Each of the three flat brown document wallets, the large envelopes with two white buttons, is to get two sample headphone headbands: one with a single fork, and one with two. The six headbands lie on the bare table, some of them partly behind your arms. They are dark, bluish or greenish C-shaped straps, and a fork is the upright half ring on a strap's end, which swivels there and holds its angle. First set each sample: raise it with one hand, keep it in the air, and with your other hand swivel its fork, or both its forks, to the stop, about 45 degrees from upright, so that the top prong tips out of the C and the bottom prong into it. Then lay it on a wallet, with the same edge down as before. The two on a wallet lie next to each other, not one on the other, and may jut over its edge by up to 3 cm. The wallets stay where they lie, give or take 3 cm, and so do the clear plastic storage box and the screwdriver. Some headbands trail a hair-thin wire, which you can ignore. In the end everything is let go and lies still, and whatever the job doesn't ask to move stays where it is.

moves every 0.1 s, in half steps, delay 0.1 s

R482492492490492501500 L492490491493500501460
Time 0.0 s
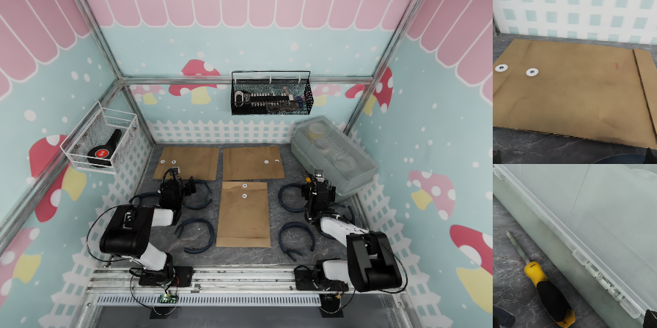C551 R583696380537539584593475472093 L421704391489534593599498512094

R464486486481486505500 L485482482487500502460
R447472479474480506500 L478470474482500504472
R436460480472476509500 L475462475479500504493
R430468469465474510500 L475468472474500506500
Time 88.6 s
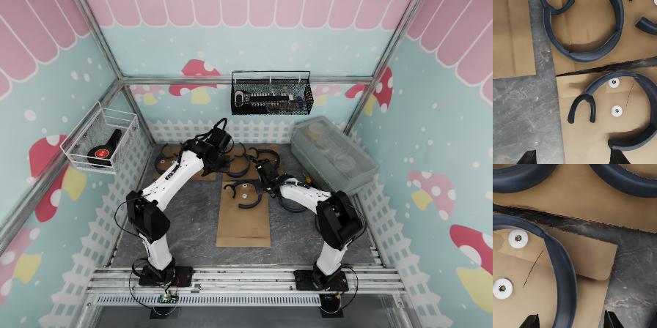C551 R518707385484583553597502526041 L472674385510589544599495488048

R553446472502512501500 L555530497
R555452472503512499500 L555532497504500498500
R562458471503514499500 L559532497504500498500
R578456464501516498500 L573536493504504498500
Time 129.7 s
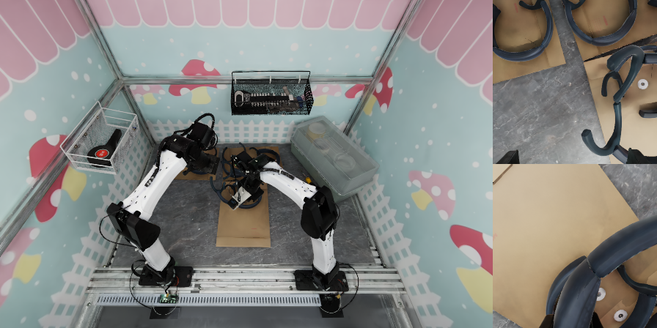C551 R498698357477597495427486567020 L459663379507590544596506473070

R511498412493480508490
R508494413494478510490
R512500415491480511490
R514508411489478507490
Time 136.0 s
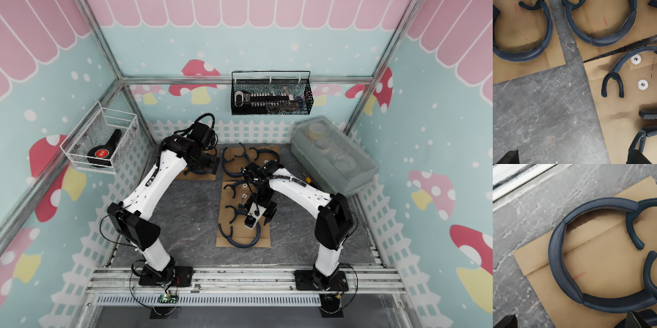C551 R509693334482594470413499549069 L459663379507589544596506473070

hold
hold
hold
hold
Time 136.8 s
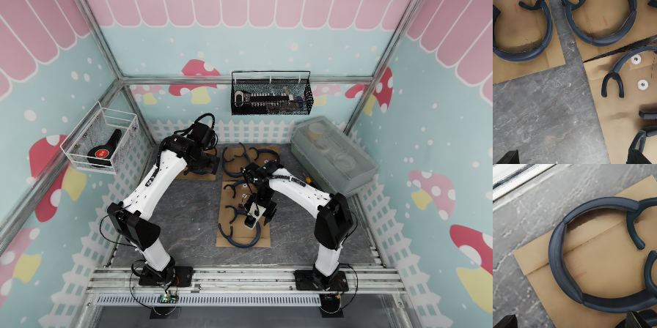C551 R509693334482594470413499549069 L459663379507589544596506473070

hold
hold
hold
hold
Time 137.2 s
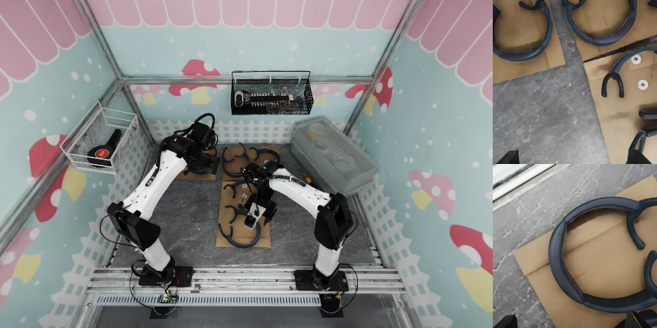C551 R509693334482594470413499549069 L459663379507589544596506473070

done
